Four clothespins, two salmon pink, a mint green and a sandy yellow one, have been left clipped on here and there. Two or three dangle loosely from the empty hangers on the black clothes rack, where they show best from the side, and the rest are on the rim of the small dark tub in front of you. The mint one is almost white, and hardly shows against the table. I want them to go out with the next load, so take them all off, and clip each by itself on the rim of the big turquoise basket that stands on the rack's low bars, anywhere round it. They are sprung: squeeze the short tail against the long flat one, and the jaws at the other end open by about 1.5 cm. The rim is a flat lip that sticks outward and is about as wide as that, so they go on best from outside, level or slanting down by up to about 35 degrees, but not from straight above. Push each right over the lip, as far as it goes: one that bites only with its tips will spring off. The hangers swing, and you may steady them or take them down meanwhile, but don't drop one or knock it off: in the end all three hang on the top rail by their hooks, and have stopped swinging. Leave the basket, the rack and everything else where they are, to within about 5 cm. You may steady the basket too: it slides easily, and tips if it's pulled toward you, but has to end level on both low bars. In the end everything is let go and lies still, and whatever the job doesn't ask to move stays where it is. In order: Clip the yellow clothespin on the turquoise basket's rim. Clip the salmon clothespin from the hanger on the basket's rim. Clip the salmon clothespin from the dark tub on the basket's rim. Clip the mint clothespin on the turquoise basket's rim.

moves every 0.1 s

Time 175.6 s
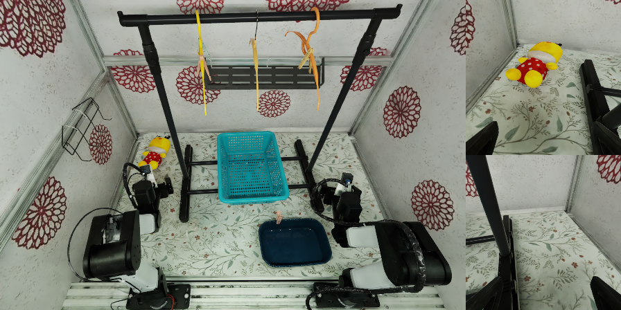C550 R601692376524522595597494477093 L419695383481536591597496522093

R493488507504498501500 L508488501504501503500
R487475513509495501500 L515475503508503505500
R476454522516492502500 L526456503515504509500
R469437529521489504500 L535437504522506512500
R463424531526487505494 L539425502526505513495
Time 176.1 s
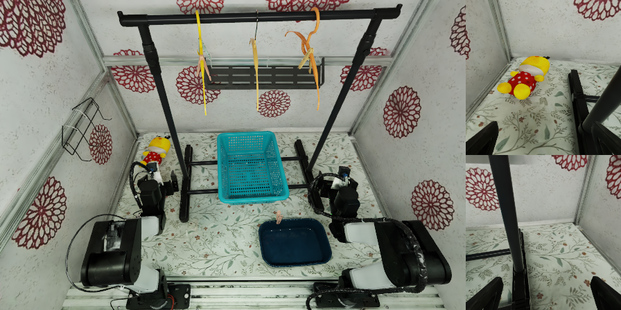C550 R594682383517511598599497484092 L428685384484524596599501516092

R462418528528487506494 L537421500528504513495
R461418524528486506491 L536421498528502513492
R461419521527486507494 L535422496528500513494
R462421519526486507491 L536420498528498512490
R462422518526486507494 L535414500530496511493
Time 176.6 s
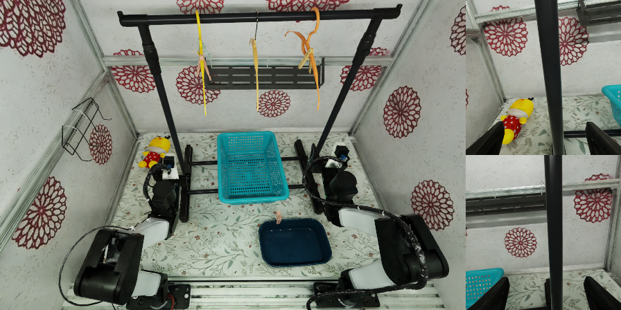C550 R580652393501480598600507501078 L445662384490494599599513511079

R461422516526486507490 L535410505531494511488
R461422515526485507492 L534414508529492510492
R460422513526485507488 L535424514525490510488
R461423512526485506492 L535427516523489509492
R459426510526485506494 L534428517523488507493
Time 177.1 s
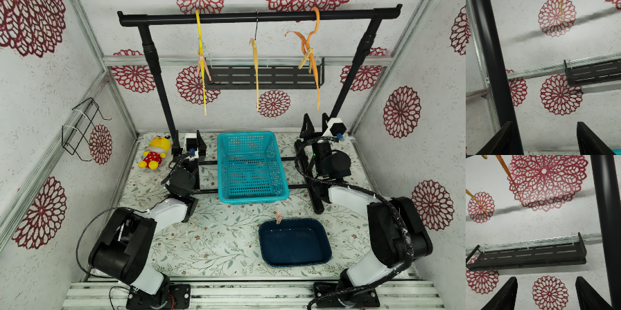C550 R565623401488449585597511521061 L462633391487461591596519522062

R459428508525485505500 L533429516522487505500
R459432503524486504500 L531429511522488503500
R460436500523487504500 L529428506521489502500
R467450497518490503500 L524431497520490500500
R473464496513492502500 L521434492518491499500
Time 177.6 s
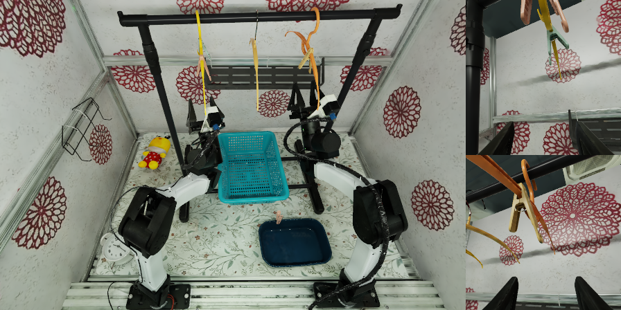C550 R550596403480424562592508539060 L474604396478436574592511538061

R484484498506495500500 L516449490514493499500
R491495501502497499500 L512463492510495500500
R494502504 L508483497504496501500
R495504505 L507495501500498502500
R495504505 L508502503498499502500
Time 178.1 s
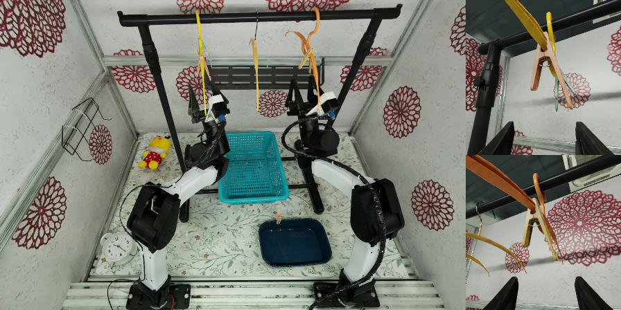C550 R548593402479421558591506541060 L476592393472428564590504543061

R496504505 L508503504498500502500
R496503505 L508502504
R497502504 L508502504
R498500502 L508502504
L506501504
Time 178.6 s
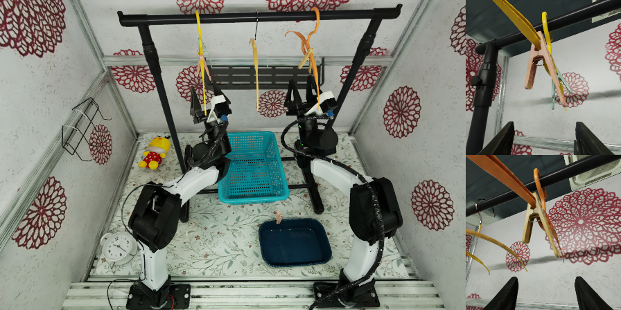C550 R547593403478422558591506542060 L478592393473428564590505543061

L503501503
L501500502
hold
hold
hold
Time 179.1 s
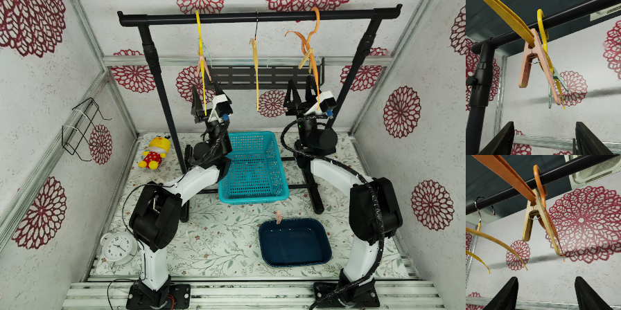C550 R547594403478423559591506542060 L478592394473429565590506543061

hold
R500487496503502501500 L499488496505502503500
R500475493504503502500 L499478492510504505500
R500468491504505502500 L500470490513506507500
R502469492502508502500 L500466489514507507500
R505473494500510502500 L500468490513508507500
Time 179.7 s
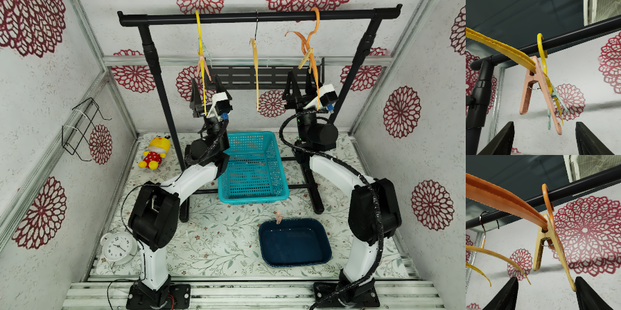C550 R545585401479420556591506541060 L479585392480421558591507540061

R508473493499511502500 L501470490511509506500
R509478493499509502500 L502480493508507505500
R510483492500507501500 L500487494505505503500
R510486491501505501500 L498491495503503501500
R510487491501504501500 L497494496
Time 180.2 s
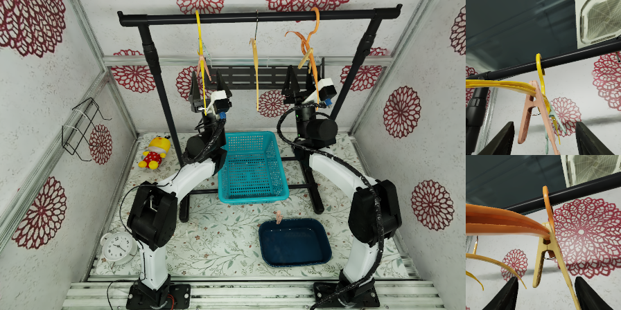C550 R545582402482421559593506536060 L481580391487416553593508535061

R509487490502504502500 L496494497
R510486490502504502500 L495494496
R509487490503503502500 L495494496
R506491492502502501500 L495494496
R503497497 L496495496
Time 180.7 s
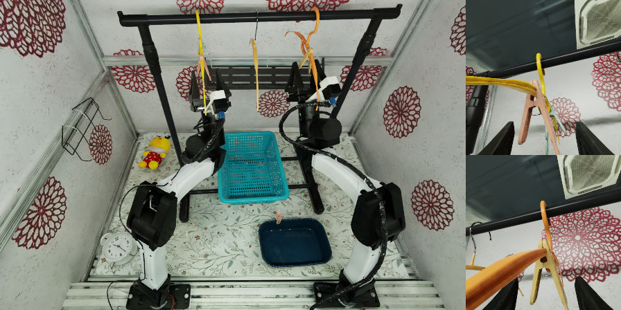C550 R547579399485420558594507534060 L480580391488416553594508534061

L497495495
R500503502 L497495495
R499503502 L498497497
R499503502
R499503502 L501502501
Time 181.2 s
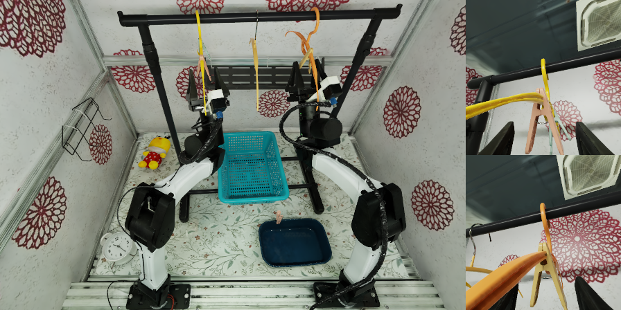C550 R547578399486420558594507533060 L479578389487415552594507534061

R499503502 L501502502
R499503502 L501502502
R499503502 L501502502
R498503502 L501502502
R498503502 L501502502
R499502502 L501502502
R499502502 L501502502
R499502502 L501502501
R499503502500499500460 L501502502499500501460
R499502502500500500460 L501502502499500501460
R499502502500500500467 L501502501500500501467
R499503502499500500486 L501502501500500500486
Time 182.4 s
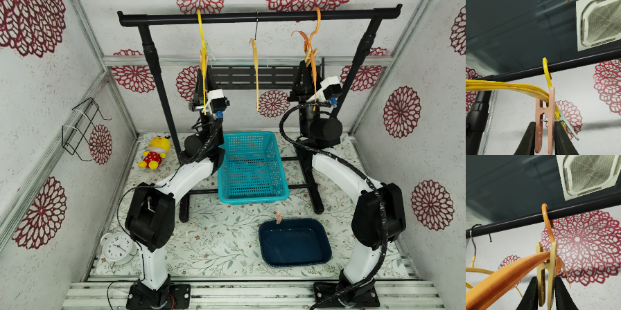C550 R547578399486419557594507533016 L479578389488416552594507534016

R499503503499500500491 L501502501500500500490
R499502502499500500494 L500502501500500500495
R499502502499500500494 L501502501499500500495
R500502502500500500494 L501502502499500500495
R500501501 L500502502499500500504
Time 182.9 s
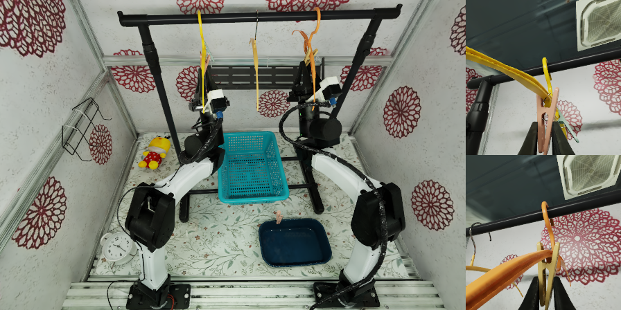C550 R547579399486420558594507533015 L479578389488415552594507534014

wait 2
R501498498 L500502501
R501498499
R501498499
R500498498
R500498498
R500498499
hold
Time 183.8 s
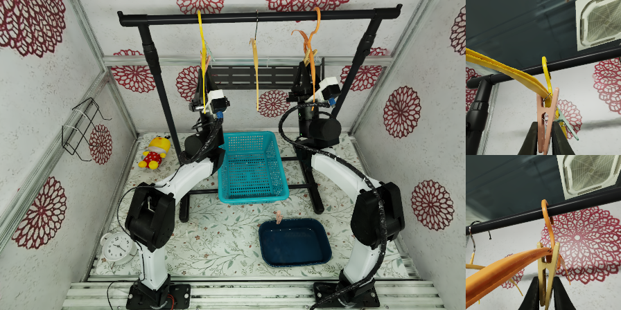C550 R547579400486420558594507533015 L479578390488416552594508534014

hold
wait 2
R500503501501496499490 L499506502498498499500
R499508503503493499490 L497511504496496497500
R497512504504490498504 L496516505494494496500
R496517507504488498500 L496518506493492495500
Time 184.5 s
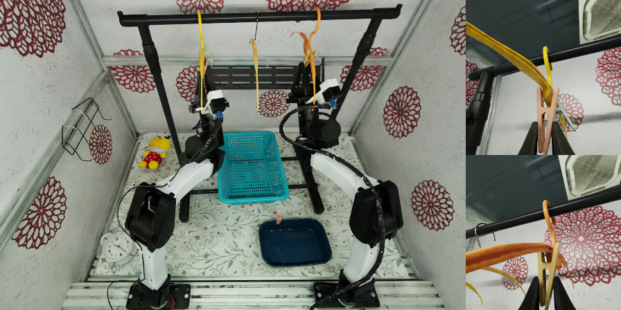C550 R546580400483418554592506539015 L478582391484419556593507537014

R496518508504487497490 L497520506492492496500
R496516506504486497490 L500520504493492497500
R496514504504487497504 L506524501493494504500
R497513502504489497500 L510526498493495510500
R498518503502495492490 L512532493493496520500
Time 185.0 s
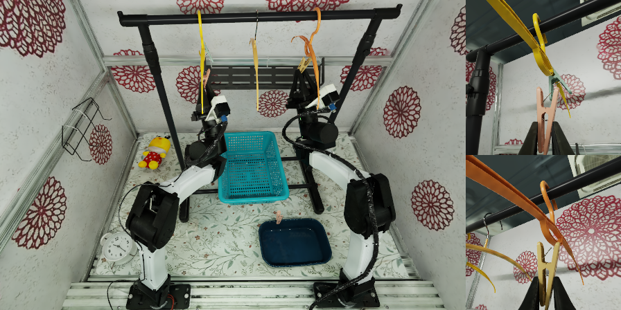C550 R546587403474417549587502550015 L478594395482427566589516543014

R500525506499501487490 L512528484495498526500
R503539510496508478504 L505521475499499531500
R504551513493514472500 L499516471502500533500
R505552508493516467500 L489518474502499535500
R505546499495517465490 L486524477501499536500
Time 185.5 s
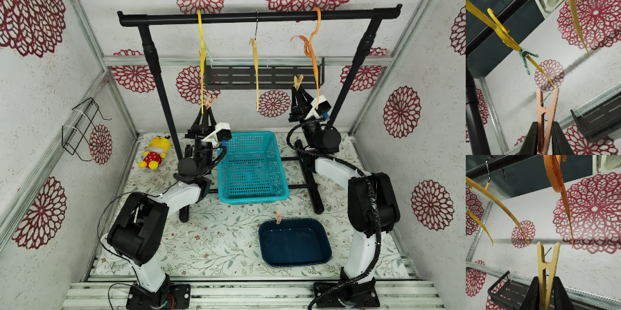C550 R548607409458432560589482542015 L477612391508434575574555540014

R504539489498516463490 L486531480500500537500
R504539485500515462504 L487535481499500537500
R503543483500514461500 L488542483497501537500
R504548483500513460500 L488546484496501537500
R504550481500511459490 L491552484495501536500
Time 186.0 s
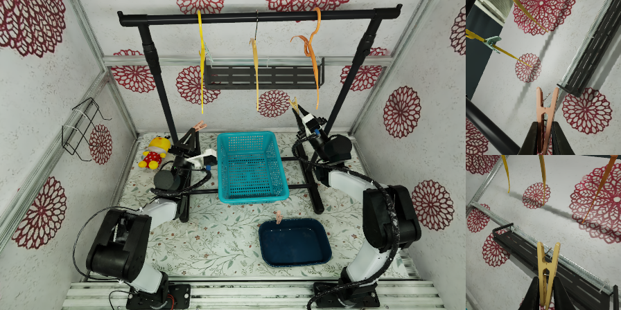C550 R551624405444457571578444528015 L466633387531454583541586532014

R504550478501510459490 L494556484494502535500
R505550475502509459504 L500559483494503534500
R505552473503508458500 L503560483494504534500
R508554473503507458500 L508559482496506533500
R510556473503506458490 L510559481496507532500
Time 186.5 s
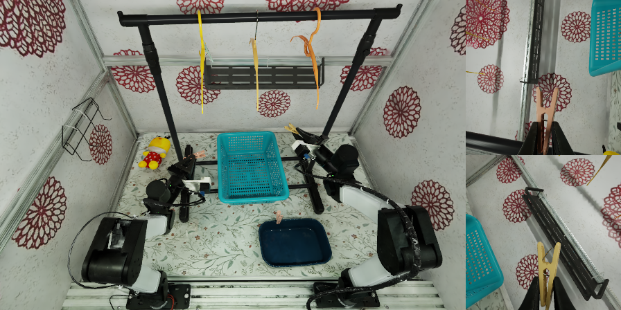C550 R553643396438486577545413521015 L464662382546486588504599514014

R512559472503504458490 L513555479498509529500
R514561471503503457504 L514554480498509528500
R516564471502502457500 L513542483499508522500
R518565470502500457500 L511531487501507518500
R520565471501499459490 L509513492504506511500
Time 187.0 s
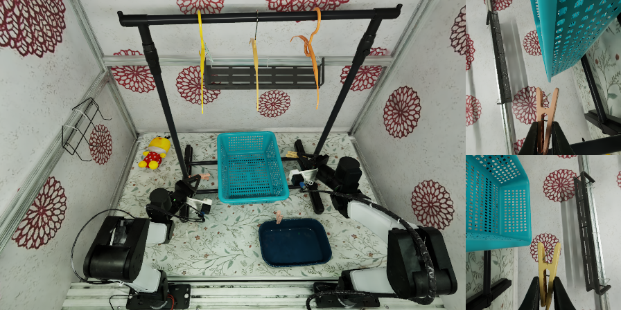C550 R559665386440516579498402518015 L466682375553508584477597505014

R522564472500499460490 L507503496505505507500
R520553476499498467504 L506496498505504504500
R517541480500498473500 L505493499505503502500
R512524486501498483500 L505492499505503501500
R507513490501499490490 L505492499505503501500
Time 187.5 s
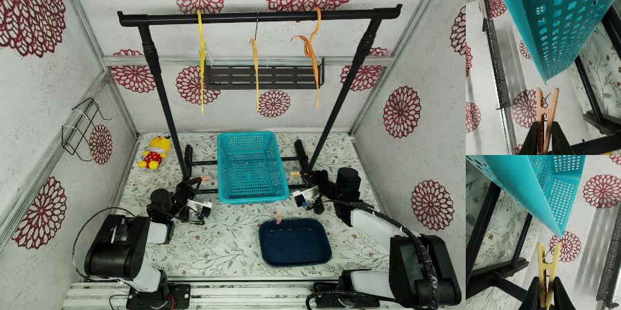C550 R565682379447536577465408520015 L467684374554510583473596506014

R504505493501500495490 L504492499504502501500
R503502494501500497504 L504492500504502500500
R503501495 L503493500503501500500
R502501495 L502494500
R502501496 L501496501
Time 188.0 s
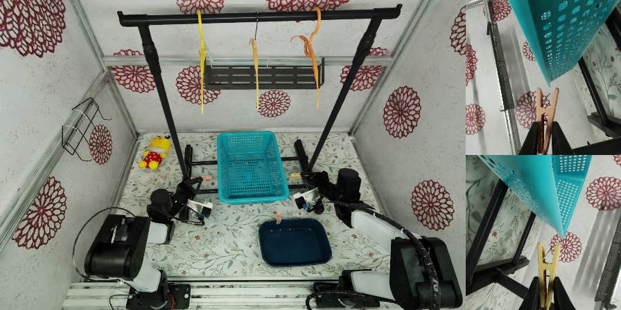C550 R565682378448537577462409519015 L468683374556508582473596509014

R501501497 L500497501
R501501499500500500490 L500497501
R501500500500500500504 L500498501
L500498501
L500498501
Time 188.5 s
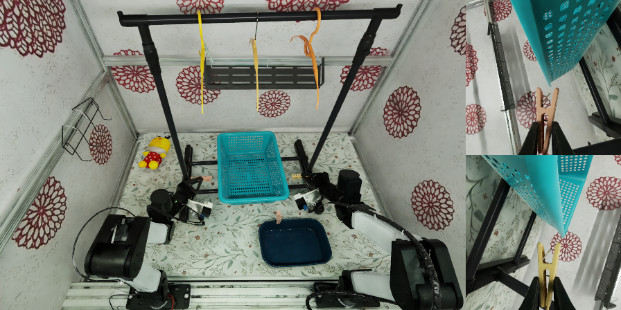C550 R566682378449538577462409519015 L468683374556508582473596509014

L500498501
L500498501
R499500500500500500490 L499498501
L499498501
R499500500500500500504
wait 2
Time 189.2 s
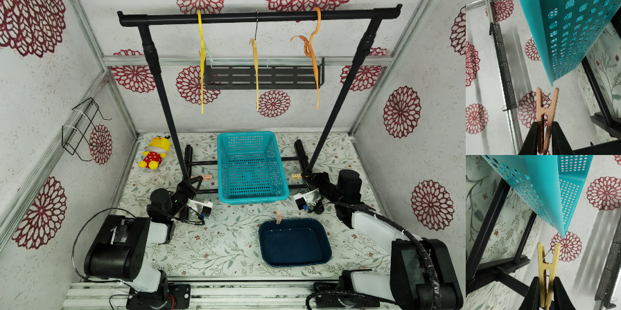C550 R566682378449538577462410519014 L468682374556507582473596510014

L499502500
L499502500
R493499498500498500500 L506505498498502500500
R486498496501496500500 L514508496498504500500
R488498496501496500500 L513507496498504500500
R487498496501496500500 L513507496498504500500
R488498496501496500500 L511507496498503500500
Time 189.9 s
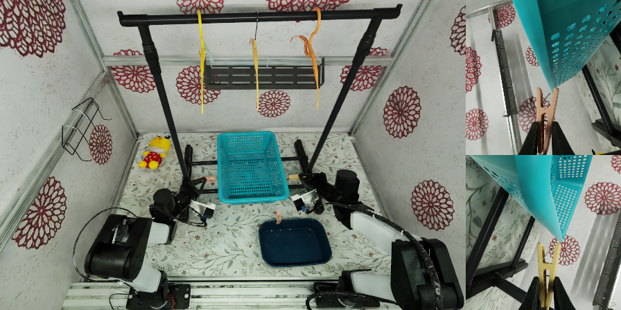C550 R563682377446538576461410517014 L472682373560508580473596511014

R486499495500496500500 L514506495498504500500
R487499495500496500500 L513506495498504500500
R490500496500497500500 L509506496498503500500
R491501497500497500500 L508507497498503500500
R491501497 L509507497498503500500
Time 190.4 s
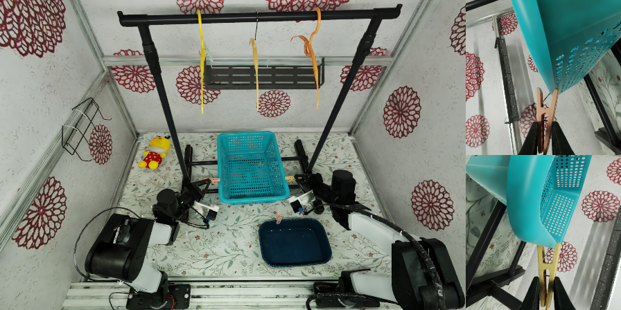C550 R559682376443538573460410516014 L476682371563508577474596512014

R490501497500497500500 L510507496498503500500
R490501496500497501500 L509506496499503500500
R492501497500497501500 L507505497
R494501498 L504506498498502500500
R495500499 L503505499
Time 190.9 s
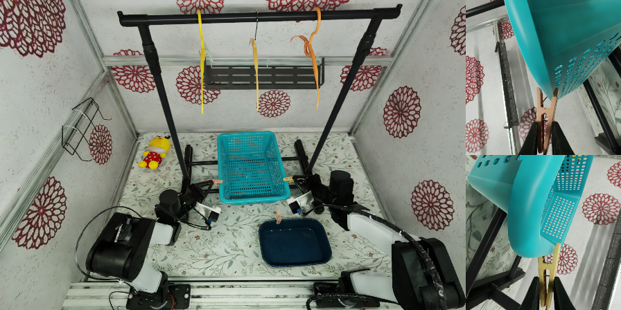C550 R557683375443538572459410516014 L478683370565509576474596512014

R495500499 L502505499
R495500499 L502505499
R496500499 L502505499
R496500500 L502505499
R497499500 L502505499
R497499500 L502504499
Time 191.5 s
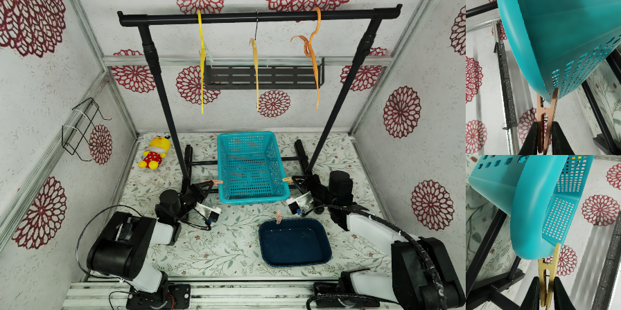C550 R556683375442538572459410515014 L479684370565509575474596511014

L501501499
hold
hold
hold
hold
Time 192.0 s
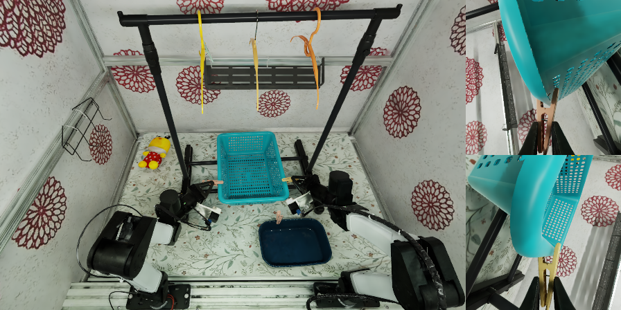C550 R556683374441538572460410515014 L479684370566509575474596511014

hold
R501500501500500500540 L500501500500500500540
R500500500500500500540 L500501500500500500540
R501501500499500500529 L500501500500500500530
R502502500498501499507 L500500500500499500508
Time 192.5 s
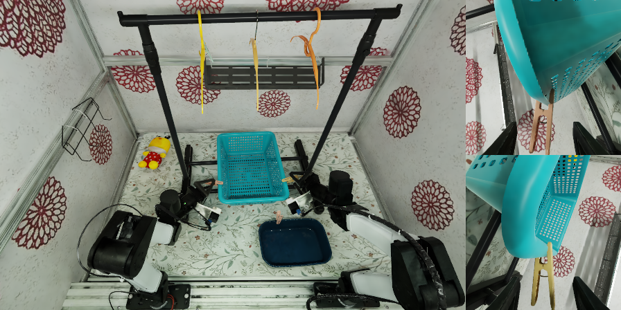C550 R555682375440536572461409513057 L479684370566510575474596511057

R502503500
R502503500
R502502500 L498499500
R502501501 L498499500
R516497502501505500500 L485496500502495500500
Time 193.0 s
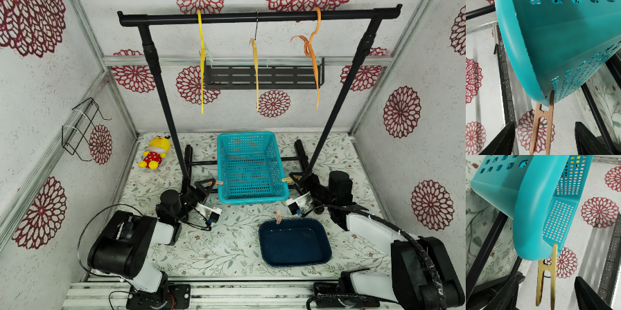C550 R556683374441538571460410516059 L479685370566510575474596510059

R529492504503509500500 L471492499503491500500
R544486504503515500500 L460483501504487497500
R552483502501518500500 L454473504506485494500
R546484494491520500500 L462459513506487485500
R539486489482522501500 L470449520506490478500
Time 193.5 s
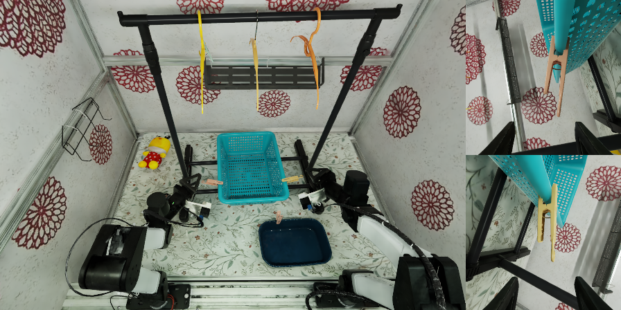C550 R571677375455539581464410523059 L466677372554501584480597511059

R520487481474520503494 L481436526507493471500
R508492473468519504494 L485423531509495467500
R492506462461517503493 L490422531509497464500
R481516454457514502500 L494425530508500462500
R475520448455513499494 L500430529507502461500
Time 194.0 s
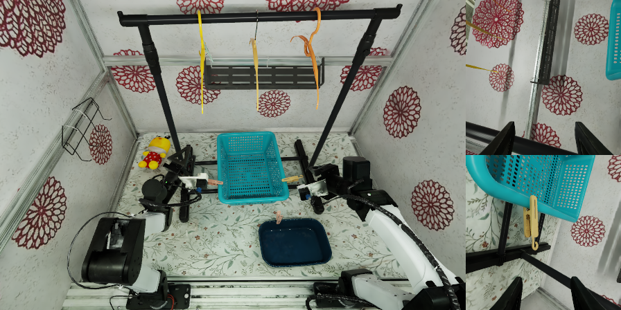C550 R567668367465563570473422557050 L462650384545472585518596522059

R476523446455514497500 L506431527507504461500
R475525445455515493495 L510434525507506461500
R476525445457515490500 L511436524507506461500
R476525450459516486500 L513442524506507461500
R477526455461518483500 L514446523505508461500
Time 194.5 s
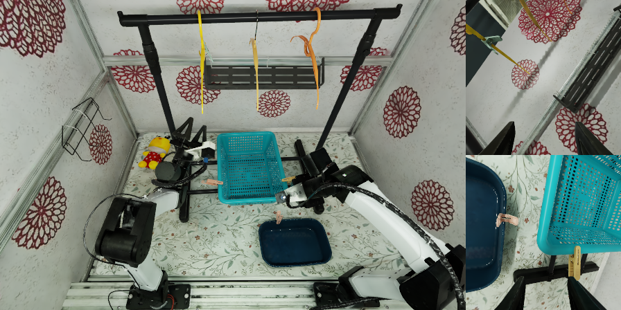C550 R550674351476591533475461589044 L471625394535445576560575526059

R480528464465519482500 L514451521505508461500
R482529470468520482500 L514454520505508461500
R490525478475518484500 L513458518505508462500
R495519483481516487500 L512461517505508462500
R503510487488511491500 L508464516505508463500
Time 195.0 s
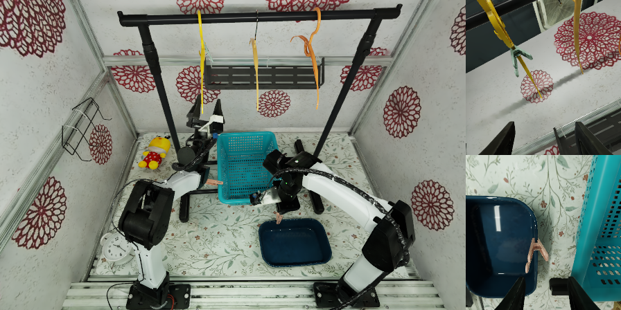C550 R540684345496600504488495599044 L481606400514426566590537521059

R507503489493507494500 L505466515505508463500
R507500491496504496500 L500471514504508465500
R506500492497502497500 L497474513504507467500
R505500494497500497500 L494483512503505474500
R505500494497500497500 L494490512501504480500
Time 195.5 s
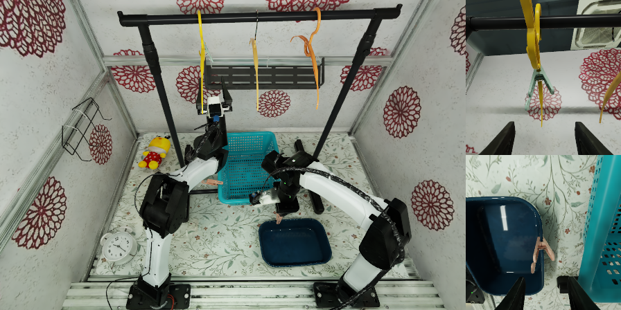C550 R541684343499600501493499600044 L482592402488418556599494513059

R504500495498500498500 L496500511498502489500
R502500497 L498504511497500495500
R501501498 L502506510496499499500
L504506510496499501500
L505506509496499502500
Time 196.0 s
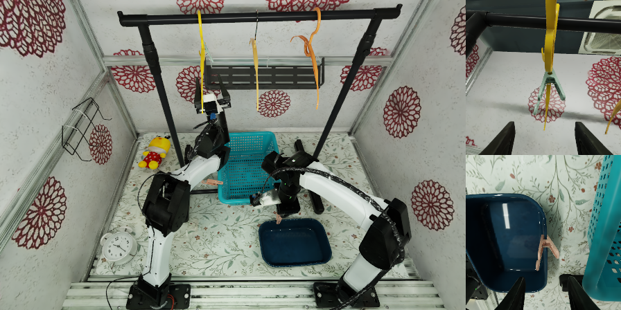C550 R541684342500600499493501600044 L480591403481419556598485511059

L505506509497499502500
L505506508497500502500
L504504507497500502500
L503503505
L502501502
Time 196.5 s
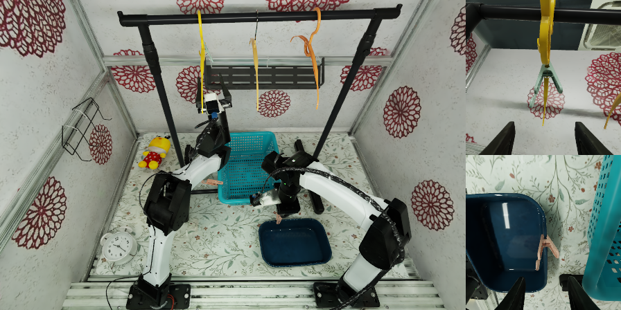C550 R541684342500600499493501600044 L481593405482420558598486512059

hold
hold
hold
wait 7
R497510501502500500500 L499489499506500499500
R494518501504500500500 L500480499511501499500
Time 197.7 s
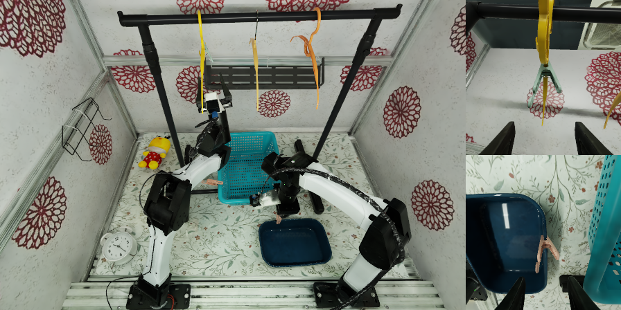C550 R541686342501600499493501600044 L481591405482420557598486511059

R494517501504499500500 L500480500511501499500
R494513504504500501500 L499483502508501501500
R494509507505500502500 L498488504506500501500
R496510505504501502500 L498487504505500501500
R497508504503500501500 L497490506504500501500
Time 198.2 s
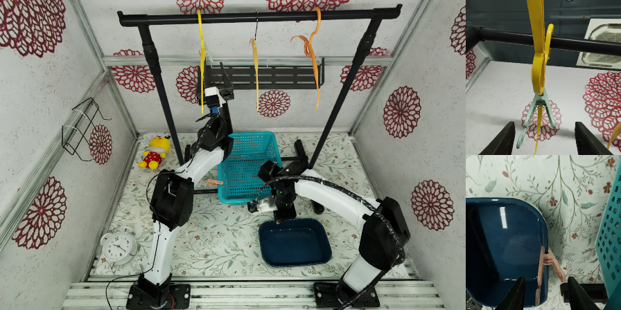C550 R540693341502600501492499600044 L482583403481414546598482507059

R497506504503500502500 L497494508
R497504504 L497496510
R498505503 L497497511500499502500
R498504502 L497496511
R498504503 L497496512
